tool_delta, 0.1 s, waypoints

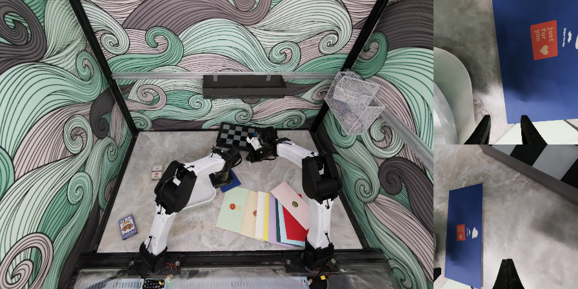R 165 817 618, -52 80 29, 82 38 42, 0. L 18 852 483, -4 99 11, 94 -1 35, 35. Camera 890, 0 75 66, 100 0 0

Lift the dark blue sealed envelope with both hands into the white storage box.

R489473519512482506500 L506459490497502504499
